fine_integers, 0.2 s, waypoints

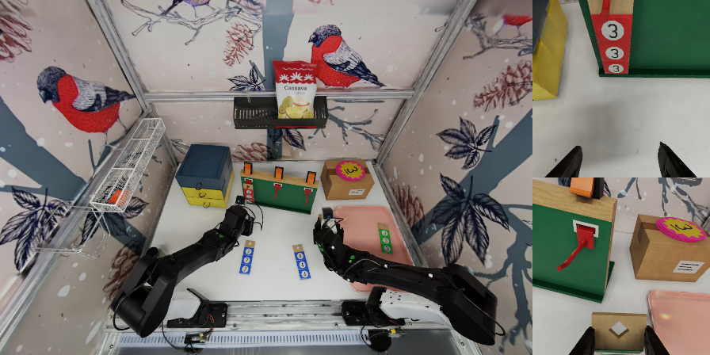R 286 -161 158, 94 -9 -33, -4 -99 15, 42. L 330 158 108, 75 -16 -64, -21 -98 0, 60. Camera -116 61 899, 64 0 -77, -1 -100 -1
28633,-16126,15787,24492,856,17220,4174,32980,15808,10772,27555,-2901,12934,5962

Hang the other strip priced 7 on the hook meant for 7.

28569,-11538,19114,23292,-1557,20911,3626,27926,16269,7946,29889,-2462,7710,6006
